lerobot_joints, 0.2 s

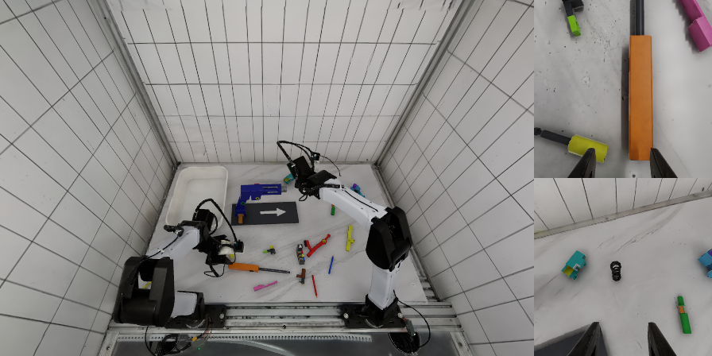R joints 33 111 96 -42 38 41, 458 -124 202, 71 -27 -65, -33 -94 3, 36. L joints -4 78 38 -49 30 89, 187 201 59, -4 -51 -86, -100 9 -1, 37. Camera -120 61 893, 65 0 -76, 0 -100 0
{"right_j1.pos": 33.0, "right_j2.pos": 110.7, "right_j3.pos": 96.1, "right_j4.pos": -41.7, "right_j5.pos": 37.8, "right_j6.pos": 40.7, "right_grip.pos": 39, "left_j1.pos": -3.8, "left_j2.pos": 78.0, "left_j3.pos": 38.3, "left_j4.pos": -49.1, "left_j5.pos": 30.4, "left_j6.pos": 89.1, "left_grip.pos": 39}

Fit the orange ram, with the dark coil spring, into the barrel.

{"right_j1.pos": 33.0, "right_j2.pos": 110.7, "right_j3.pos": 96.1, "right_j4.pos": -41.7, "right_j5.pos": 37.8, "right_j6.pos": 40.7, "right_grip.pos": 39, "left_j1.pos": -4.0, "left_j2.pos": 77.3, "left_j3.pos": 36.8, "left_j4.pos": -51.2, "left_j5.pos": 29.5, "left_j6.pos": 90.0, "left_grip.pos": 40}
